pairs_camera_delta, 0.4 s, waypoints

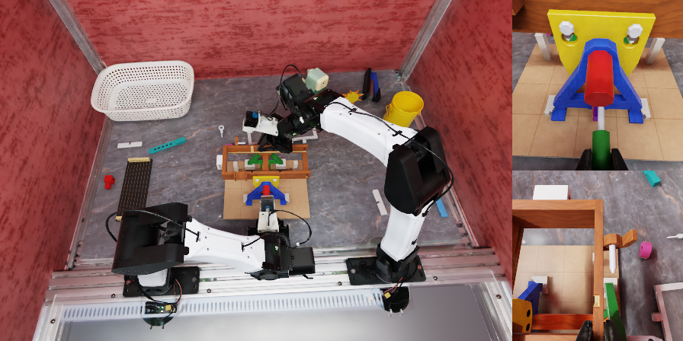R 16 -68 819, -63 37 68, 0 -88 48, 7. L 32 124 796, 1 -52 86, 100 -4 -4, 13. Camera 831, -2 -49 -87

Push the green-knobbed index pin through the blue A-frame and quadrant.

R: position x=+0 y=+0 z=+0 rotation rx=-0.1 ry=+0.1 rz=+0.0 grip=-7 | L: position x=-4 y=-7 z=+8 rotation rx=-0.6 ry=-1.8 rz=+1.5 grip=-13
